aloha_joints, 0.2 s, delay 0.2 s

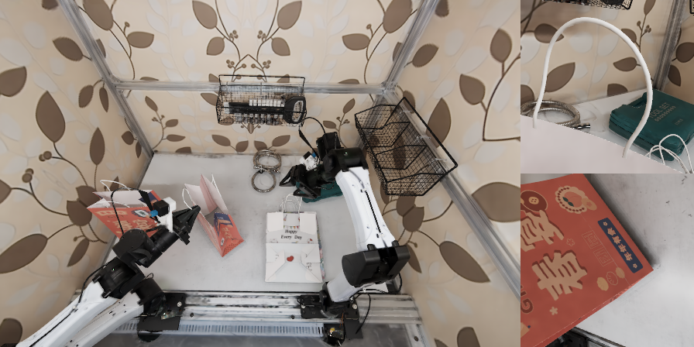R joints 9 92 105 -85 -37 26, 299 -157 305, 16 64 -76, -12 -75 -65, 61. L joints -40 25 28 -4 -3 -9, 210 140 309, 79 -61 1, -60 -78 15, 3. Camera -118 -60 891, 63 0 -77, 1 -100 0
[-0.698, 0.432, 0.487, -0.069, -0.050, -0.156, 0.03, 0.154, 1.597, 1.836, -1.483, -0.643, 0.451, 0.65]

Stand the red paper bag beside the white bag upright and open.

[-0.684, 0.430, 0.466, -0.062, -0.024, -0.193, 0.00, 0.154, 1.597, 1.836, -1.483, -0.643, 0.451, 0.66]
